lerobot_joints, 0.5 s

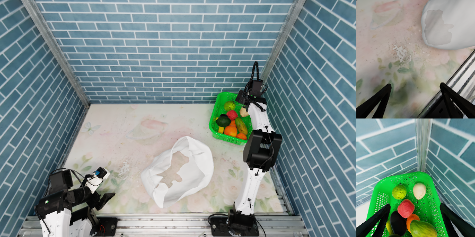R joints -12 125 116 -28 11 13, 593 -468 202, 71 -35 -61, -48 -87 -7, 94. L joints 24 27 29 -71 37 58, 134 252 112, 50 -44 -74, -66 -75 0, 94. Camera -115 -55 880, 64 -1 -77, 0 -100 1
{"right_j1.pos": -12.4, "right_j2.pos": 125.3, "right_j3.pos": 115.8, "right_j4.pos": -28.3, "right_j5.pos": 10.7, "right_j6.pos": 13.0, "right_grip.pos": 99, "left_j1.pos": 24.3, "left_j2.pos": 26.9, "left_j3.pos": 28.8, "left_j4.pos": -70.9, "left_j5.pos": 37.5, "left_j6.pos": 58.0, "left_grip.pos": 99}

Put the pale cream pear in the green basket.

{"right_j1.pos": -12.5, "right_j2.pos": 126.0, "right_j3.pos": 115.9, "right_j4.pos": -28.9, "right_j5.pos": 10.8, "right_j6.pos": 12.7, "right_grip.pos": 100, "left_j1.pos": 24.3, "left_j2.pos": 26.9, "left_j3.pos": 28.8, "left_j4.pos": -70.9, "left_j5.pos": 37.5, "left_j6.pos": 58.0, "left_grip.pos": 100}
